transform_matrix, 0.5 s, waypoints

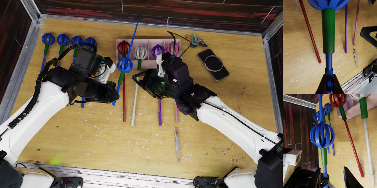R 341 4 189, 47 71 -52, -10 -55 -83, 39. L 290 86 163, 15 -50 -85, -26 -85 46, 11. Camera 1 6 846, 40 -2 -92, 0 -100 2
right matrix: 0.878 -0.096 0.469 0.341 -0.440 -0.549 0.711 0.004 0.189 -0.830 -0.524 0.189; gripper: 0.039
left matrix: 0.955 -0.257 0.150 0.290 -0.150 -0.850 -0.505 0.086 0.257 0.460 -0.850 0.163; gripper: 0.011

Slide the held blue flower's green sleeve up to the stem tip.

right matrix: 0.878 -0.067 0.473 0.336 -0.439 -0.506 0.742 0.008 0.190 -0.860 -0.474 0.201; gripper: 0.040
left matrix: 0.957 -0.259 0.131 0.289 -0.152 -0.832 -0.534 0.077 0.248 0.491 -0.835 0.172; gripper: 0.010
